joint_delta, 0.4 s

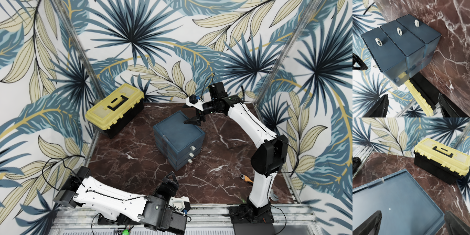R joints 22 112 109 -48 -53 -54, 388 3 297, 3 90 -43, 99 4 14, 88. L joints -104 71 54 -72 -63 22, 104 86 204, 85 -19 -49, -35 48 -81, 66. Camera -114 62 894, 63 -2 -78, -1 -100 1

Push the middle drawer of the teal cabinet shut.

done
